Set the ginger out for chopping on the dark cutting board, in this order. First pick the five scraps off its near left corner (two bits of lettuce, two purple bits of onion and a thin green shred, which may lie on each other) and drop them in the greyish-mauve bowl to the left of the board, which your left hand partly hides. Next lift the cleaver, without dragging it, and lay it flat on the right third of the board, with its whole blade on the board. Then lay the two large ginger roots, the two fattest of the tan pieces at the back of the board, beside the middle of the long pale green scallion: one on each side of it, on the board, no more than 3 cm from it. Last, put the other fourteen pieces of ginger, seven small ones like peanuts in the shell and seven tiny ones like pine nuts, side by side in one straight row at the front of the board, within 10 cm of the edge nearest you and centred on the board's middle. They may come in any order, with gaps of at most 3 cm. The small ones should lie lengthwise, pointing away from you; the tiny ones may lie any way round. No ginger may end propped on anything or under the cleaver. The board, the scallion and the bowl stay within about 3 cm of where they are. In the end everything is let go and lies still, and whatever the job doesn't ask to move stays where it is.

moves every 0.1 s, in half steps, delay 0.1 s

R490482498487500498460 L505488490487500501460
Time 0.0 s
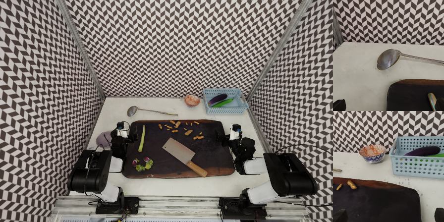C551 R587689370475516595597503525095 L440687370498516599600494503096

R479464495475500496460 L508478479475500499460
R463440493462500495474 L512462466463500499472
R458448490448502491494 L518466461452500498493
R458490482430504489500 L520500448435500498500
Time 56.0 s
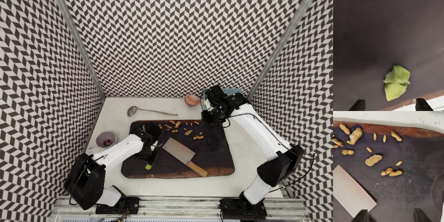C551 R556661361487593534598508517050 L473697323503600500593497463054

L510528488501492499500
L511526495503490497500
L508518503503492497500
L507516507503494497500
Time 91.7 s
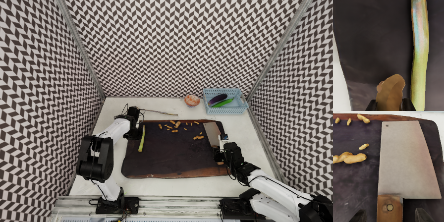C551 R576701345487561578599501516054 L453702360504598522600496498026

L496512504508496500490
L494516503506496500490
L494518503506496500490
L494520503
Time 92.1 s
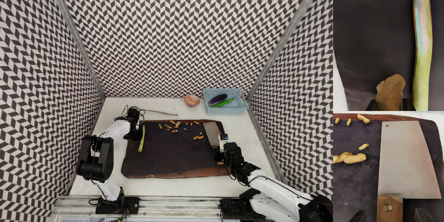C551 R576701345487561578599501516054 L453703360504597523600496498026

L494520500
L494516500
L494512500
L494512497
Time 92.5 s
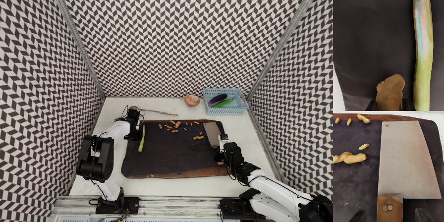C551 R576701345487561578599501516054 L453705361505597525600496498026

L493512496
L493512496
L493510496
L494506500
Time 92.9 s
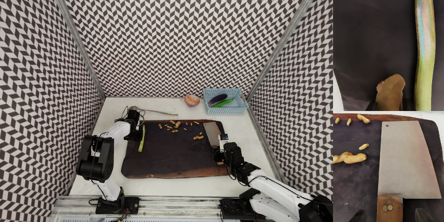C551 R576701345487561578599501516054 L453706360505597525600496499026

L496502501
hold
hold
hold
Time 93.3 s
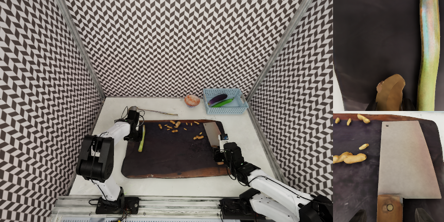C551 R576701345487561578599501516054 L453706360504597526600496500026

hold
L500500497500502500514
L500500497500502500509
L500500500500502500506
hold
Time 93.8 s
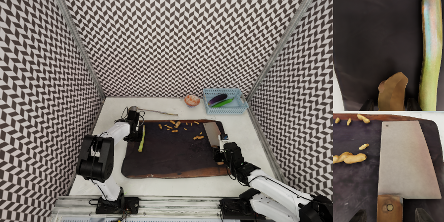C551 R576701345487561578599501516054 L452706360504597525600496500036

hold
hold
hold
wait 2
L501488501
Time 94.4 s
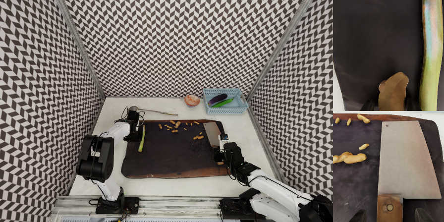C551 R576701345487561578599501516054 L452706360504597525600496500035

L501480501
L501456501
L501430501
L522428512503510497508
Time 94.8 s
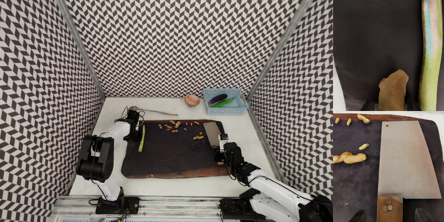C551 R576701345487561578599501516054 L452705360504597524600497499035

L545438516503520497508
L570458519502526496505
L587472520500528497500
L595484523499528496500
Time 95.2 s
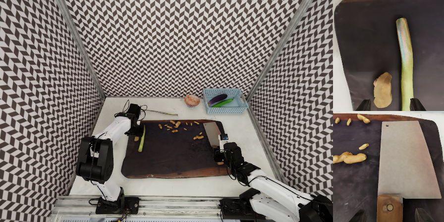C551 R576701345487561578599501516054 L457696365506596528600497492042

L572492515497520497500
L570492516497518497500
L574488521499520496500
L590486528502524496500
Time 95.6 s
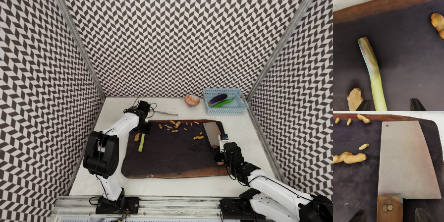C551 R576701345487561578599501516054 L468695369509596527598496481042

L573490519500520497500
L573494517500520497500
L577494518500520497500
L591494527502524496500
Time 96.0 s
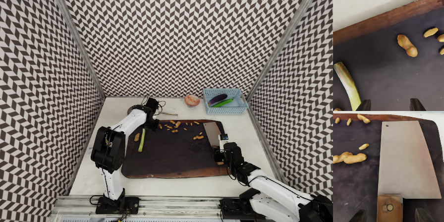C551 R576701345487561578599501516054 L478694374512595528596496472042

L574494518502520496500
L575498515500520497500
L576500517500522497500
L594498527502526496500
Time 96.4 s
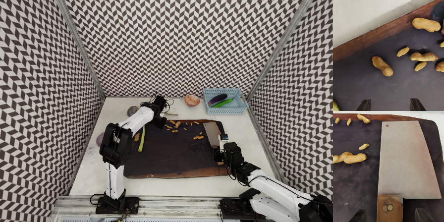C551 R576701345487561578599501516054 L489693379516594529593496463042

L577500515500522497500
L575504512500522497500
L570504511500520497500
L576504517502520496500
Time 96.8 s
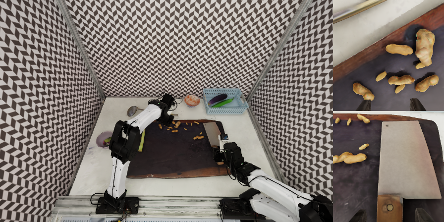C551 R576701345487561578599501516054 L500694384519594529588496453042

L572506512500520497500
L557504502499516499500
L547504500499516499500
L541504497499514499500
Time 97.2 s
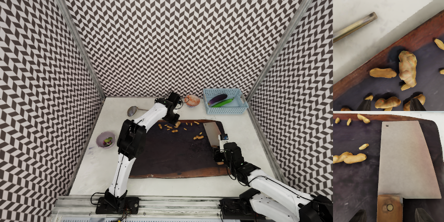C551 R576701345487561578599501516054 L508695388522593530585497447042

L540506498500514497500
L538508497499514499500
L538506497499512499500
L540504498500512497500
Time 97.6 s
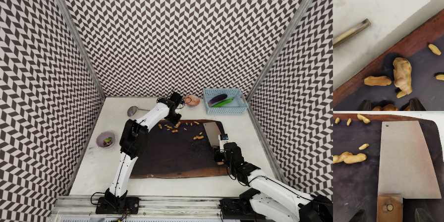C551 R576701345487561578599501516054 L511695389523593529582497443042

L537504496500512497500
L536504494499512496500
L531502495499510496500
L527502494497508497500
